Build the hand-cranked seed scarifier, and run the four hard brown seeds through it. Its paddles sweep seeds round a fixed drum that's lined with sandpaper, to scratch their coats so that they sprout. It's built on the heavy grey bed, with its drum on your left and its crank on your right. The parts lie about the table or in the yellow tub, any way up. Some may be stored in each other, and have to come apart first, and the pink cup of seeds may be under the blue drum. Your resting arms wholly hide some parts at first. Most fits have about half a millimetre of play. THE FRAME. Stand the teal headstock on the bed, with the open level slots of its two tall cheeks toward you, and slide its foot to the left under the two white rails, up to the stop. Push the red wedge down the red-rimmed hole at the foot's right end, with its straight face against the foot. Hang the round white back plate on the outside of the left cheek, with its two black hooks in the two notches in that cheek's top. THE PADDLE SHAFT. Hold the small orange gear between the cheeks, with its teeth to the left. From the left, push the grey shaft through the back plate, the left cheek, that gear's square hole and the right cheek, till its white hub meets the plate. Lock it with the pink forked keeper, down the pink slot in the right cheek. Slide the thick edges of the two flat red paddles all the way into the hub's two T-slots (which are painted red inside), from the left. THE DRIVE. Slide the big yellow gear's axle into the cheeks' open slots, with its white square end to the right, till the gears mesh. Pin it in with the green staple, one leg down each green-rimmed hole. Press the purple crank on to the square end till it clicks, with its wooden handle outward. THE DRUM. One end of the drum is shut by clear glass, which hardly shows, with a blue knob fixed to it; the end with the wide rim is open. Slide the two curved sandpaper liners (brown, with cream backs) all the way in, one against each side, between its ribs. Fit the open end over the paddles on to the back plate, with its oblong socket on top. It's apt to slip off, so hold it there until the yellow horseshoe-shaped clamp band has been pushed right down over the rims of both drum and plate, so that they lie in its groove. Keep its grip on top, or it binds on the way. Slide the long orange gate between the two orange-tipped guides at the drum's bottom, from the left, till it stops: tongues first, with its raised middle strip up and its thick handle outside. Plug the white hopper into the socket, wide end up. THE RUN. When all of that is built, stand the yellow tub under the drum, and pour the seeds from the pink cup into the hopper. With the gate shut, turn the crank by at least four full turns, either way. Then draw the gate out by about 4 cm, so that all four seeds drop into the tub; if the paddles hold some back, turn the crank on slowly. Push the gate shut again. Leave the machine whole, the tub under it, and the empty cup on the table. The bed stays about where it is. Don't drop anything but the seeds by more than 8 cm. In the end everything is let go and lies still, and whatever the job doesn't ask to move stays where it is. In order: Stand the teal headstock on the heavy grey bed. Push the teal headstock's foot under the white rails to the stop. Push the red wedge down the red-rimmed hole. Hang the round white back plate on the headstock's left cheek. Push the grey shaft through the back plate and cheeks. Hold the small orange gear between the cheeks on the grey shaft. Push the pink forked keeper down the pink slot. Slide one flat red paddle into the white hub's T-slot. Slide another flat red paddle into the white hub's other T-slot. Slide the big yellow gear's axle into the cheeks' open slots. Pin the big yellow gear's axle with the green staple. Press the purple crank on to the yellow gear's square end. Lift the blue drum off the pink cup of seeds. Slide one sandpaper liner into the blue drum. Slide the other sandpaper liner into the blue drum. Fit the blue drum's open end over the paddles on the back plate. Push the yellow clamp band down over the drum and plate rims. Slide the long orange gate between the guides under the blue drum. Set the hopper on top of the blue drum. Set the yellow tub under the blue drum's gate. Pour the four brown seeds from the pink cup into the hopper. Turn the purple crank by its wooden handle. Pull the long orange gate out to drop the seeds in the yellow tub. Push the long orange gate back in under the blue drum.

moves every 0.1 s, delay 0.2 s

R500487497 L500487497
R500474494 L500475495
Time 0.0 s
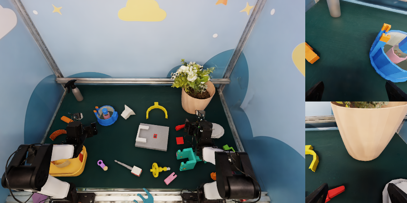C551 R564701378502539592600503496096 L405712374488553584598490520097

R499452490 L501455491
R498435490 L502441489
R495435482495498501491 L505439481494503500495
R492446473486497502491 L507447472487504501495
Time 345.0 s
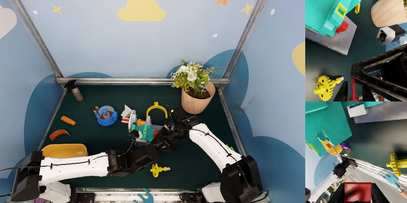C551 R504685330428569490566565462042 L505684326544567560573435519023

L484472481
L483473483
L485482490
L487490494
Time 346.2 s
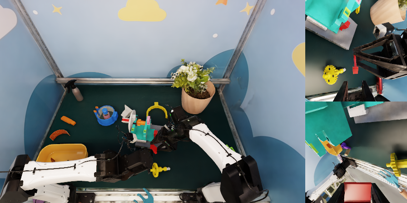C551 R504685330428569490566565462042 L499676318544567560573435519023

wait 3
R503491507503503500490 L502497504503502499500
R506481514506506501490 L503494508507504498500
R510469522510510501490 L504490511512505497500
R513461526513513502490 L505489512516506496500
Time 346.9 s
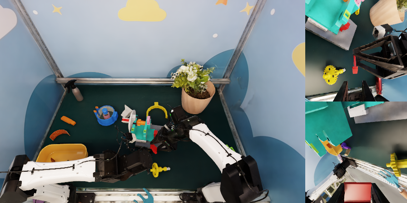C551 R504684331428568491566565463042 L499675319544566561573434518023

R514464523513512501490 L504493512515506497500
R514464523513513501490 L506491513516505497500
R514464526513514501490 L507488515518505497500
R514466526512514501490 L507488515517504497500
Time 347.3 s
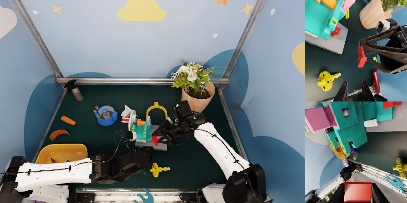C551 R506674337426567505561571465042 L500672320550556566571430506023

R515462527513514502490 L506487516519503497500
R515459528514515503490 L506485517520502496500
R514462526514514503490 L505486516518501496500
R514460527515515503490 L505483517519500496500
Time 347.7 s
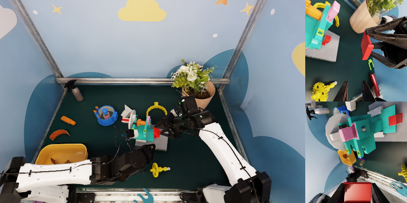C551 R508666343426565517557575467042 L502669323554546570570429493023

R515457529516515504490 L505481518521499496500
R514462526514514503490 L504485516518499497500
R513464524513513503490 L504486517520497498500
R512467521512512503490 L506486519522496498500
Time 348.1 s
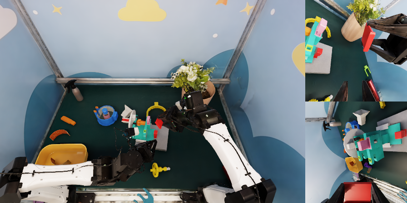C551 R511656350427559534551580470042 L504664327557529577567429478023

R511473517510510503490 L507487521524494499500
R510479512508508502490 L507485522525493499500
R508483508507506502490 L506480522525491498500
R507485506506505501490 L504478520524490498500
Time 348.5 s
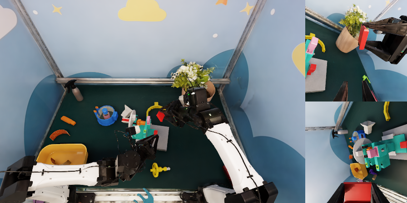C551 R513650354428555543547583471042 L506660331554513583566433467023

R507485506506505501490 L501483515519492498500
R507486506506505501490 L500484513516492499500
R505487505505504501490 L500484512513492498500
R503491504504502501490 L501487512512493499500
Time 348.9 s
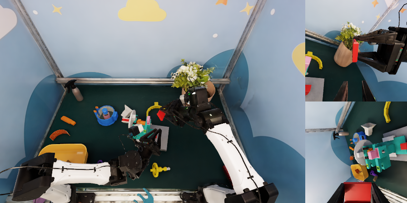C551 R514650355429555544547584471042 L509656336548497588569439460023

R501496503 L502488512511494499500
L501490510509495499500
R500502500 L501491509508495499500
R500502499 L502492509507495500500
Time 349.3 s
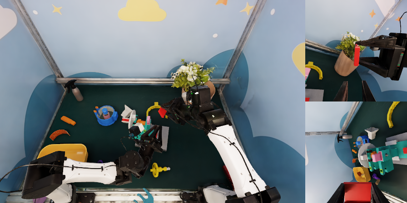C551 R515646356430551550545586475042 L509652338540486591571443460023

R500503499 L503493510507495501500
R500503499 L503497508506497501500
R500503499 L502501507505498502500
R500502499 L501503505503499502500
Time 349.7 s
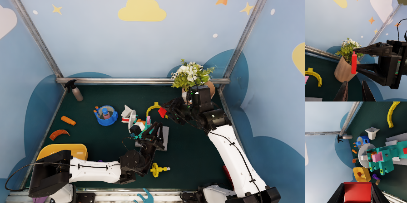C551 R515646356430551550545586475042 L509649340535480592572444460023

R500502499 L502504505502500502500
R499502499 L503505504
R499502499 L503504504
R499502499 L503504503
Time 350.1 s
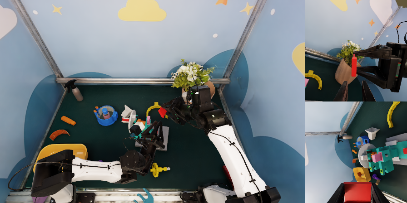C551 R515646357430551550545586475042 L509648340533479592573444461023

R499502499 L504503502
R499502499 L504501500
R499502499 L503500499
R499502499 L502500499
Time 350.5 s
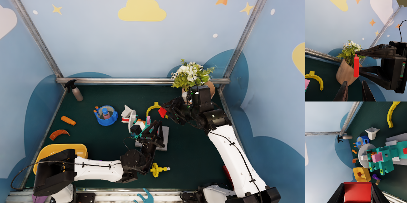C551 R515646357430551550545586475042 L509649342533478592574446461023

R499502499
R500502499
R500502500
R500502500
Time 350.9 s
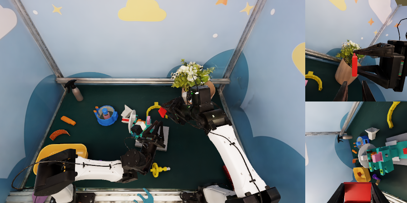C551 R515646357430551550545586475042 L510649342534478591574446459023

R499502499
R500502499
hold
hold
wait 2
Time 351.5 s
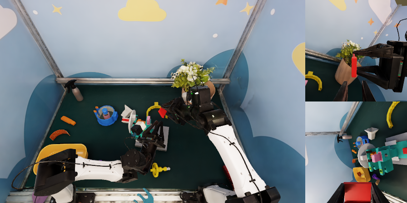C551 R515646356430552549545586474042 L510649342534478591574446459023

L503498508
L505496516501500500500
L506496516
L507498515
L509500512
L509499512
L508500512
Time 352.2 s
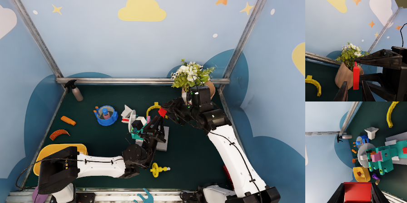C551 R515646356430552549545586474042 L510647346532476592574446460023

L507501508
L507502507
L507502507
L507501508
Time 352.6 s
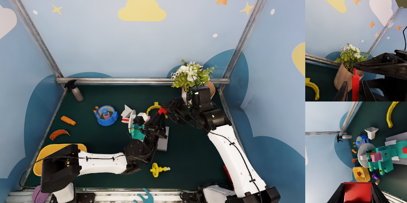C551 R515646356430552549545586474042 L511646350533476591574446459023

L507501509
L506501506
L505502504
L503503502
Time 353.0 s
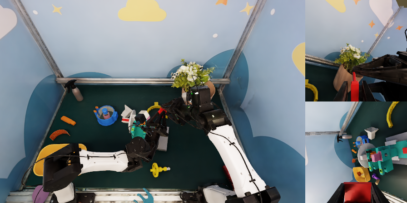C551 R515646356430552549545586474042 L513645353533476591574446459023

L503503501
L503503501
L502503501
L502502501
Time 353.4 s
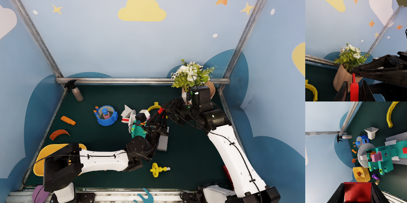C551 R515646356430552549545586474042 L513645353534476591574446459023

hold
hold
hold
hold
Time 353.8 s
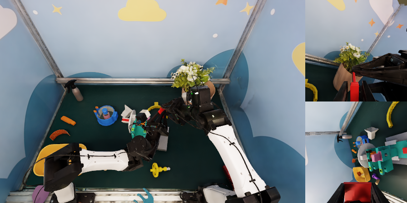C551 R515646356430552549545586474042 L513646353534477591574446459023

hold
L500500500501500499476
L500500500501500499476
L500499500501500499491
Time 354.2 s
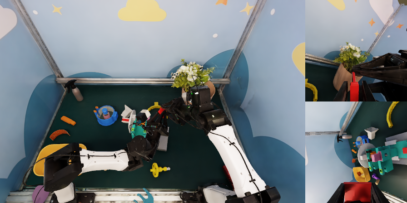C551 R515646356430552549545586474042 L514646353534477591574446459016

L499499500501500500492
L499499500501500500492
hold
hold
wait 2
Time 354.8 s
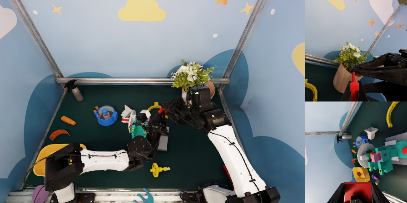C551 R515646356430552549545585474042 L514646353534477591574446459009

R500500500499500500514
R500500500499500500513
R500500500499500500512
hold
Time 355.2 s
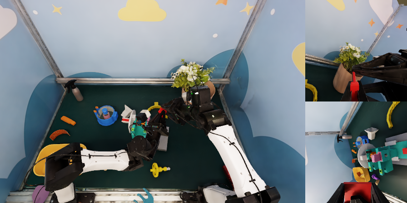C551 R515646356430552549545585475048 L514646353534476591573446458009

L500502499
R500498502 L500502499
R506494498 L500502499
R512491494 L500502499
R518486490 L500502499
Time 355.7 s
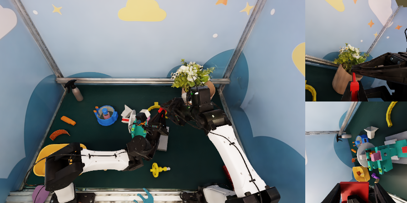C551 R515647356430552548545585474054 L514646354534476591573446458009

R521483485 L500502499
R519482483503499499500 L500502499
R516484483503498499500 L500502499
R509491487502497499500 L500502499
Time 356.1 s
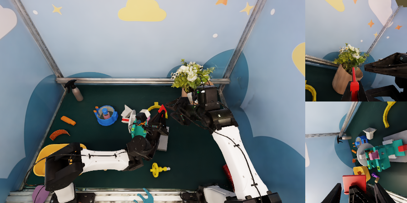C551 R521643354431552550544585472054 L514646354534476591573446458009

R504497492501497499500
R501500495501497499500
R501499497
R501498498
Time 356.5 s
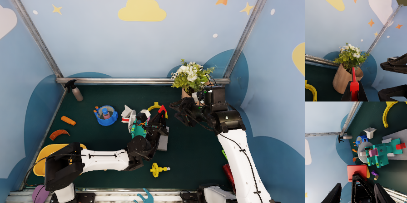C551 R524640351430552550544585473054 L514646354534476591574447458009

R501498499
R501498499
R501497500
R501498500
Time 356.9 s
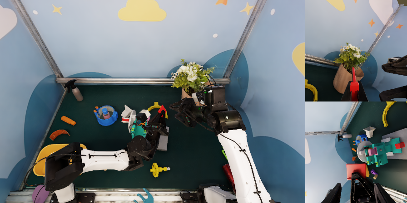C551 R524640351430552549545585473054 L513646354534477591574447459009

R500498499
hold
hold
hold
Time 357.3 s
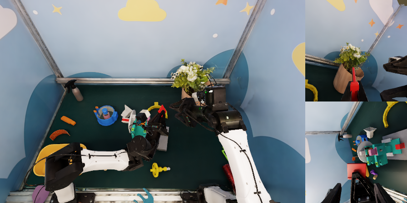C551 R524640350430552549545585475054 L513646354534477591574447459009

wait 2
L494500499500499504492
L489500498501499509492
L480498495501499516492
L474492492502499519492
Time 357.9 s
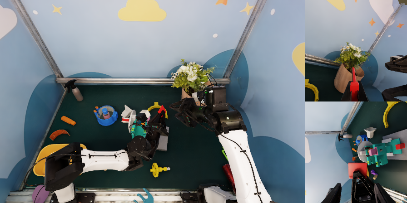C551 R524640350430551549545586475054 L513648354534478591575449459009

L471489492503499522492
L471491493503499524492
L473498495502499527492
L473503494501500528492
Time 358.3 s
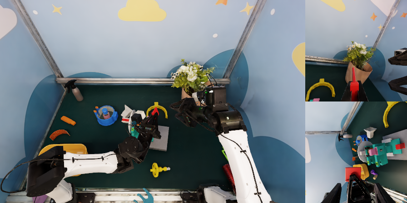C551 R524640350430551549545586475054 L506646351536482592583461460009

L474504494501501529492
L474505494501501529492
L475507496501502530492
L476510497500502530492
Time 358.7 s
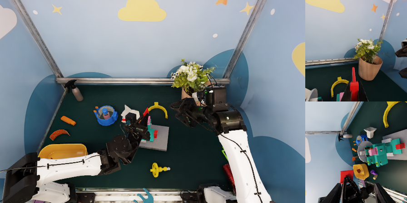C551 R524640350430551549545586475054 L494644348538491592591486461009

L478513499500502530492
L479514500499503530492
L480516502499503530492
L480517503498504529492
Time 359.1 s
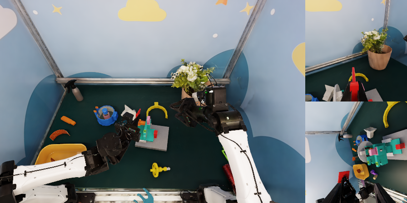C551 R524640350430551549545586475054 L486645347540500592591512461009

L481516503498505528492
L481513504497505527492
L481510503497506526492
L481506503496507525492
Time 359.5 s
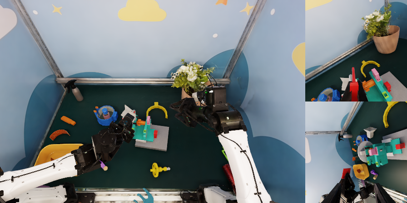C551 R524640350430551549545586475054 L478650348539514591583537458009

L481503503496508524492
L480502503495508523492
L480504503494509523492
L480505502493510522492
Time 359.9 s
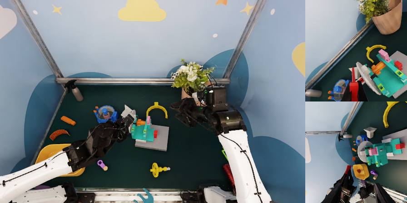C551 R524640350430551549545586475054 L471655350537530588568556452009

L479505502492511521492
L478506501491512521492
L478507502490513520492
L479509502489514519492
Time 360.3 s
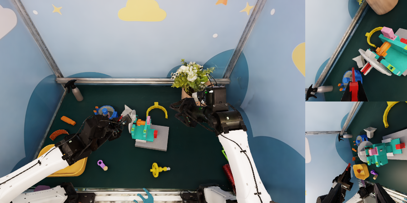C551 R524640350430551549545586475054 L464659352534544583552565444009

L482515506487516518492
L485519508486517518492
L488523512485518516492
L491524513485519515492
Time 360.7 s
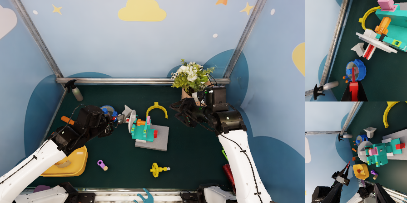C551 R524640350430551549545586475054 L455662354531559574532567433009

L492526517485520512492
L494526519485520510492
L498517514490516506492
L503514512491515503492
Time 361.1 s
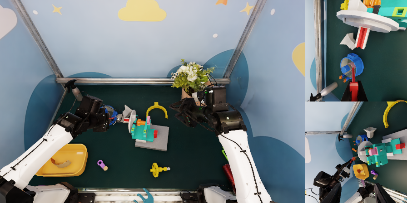C551 R524640350430551549545586475054 L448673361527578556508556418009

L505511511492514501492
L505511515492513500492
L504510512493510499492
L509504504495507498492
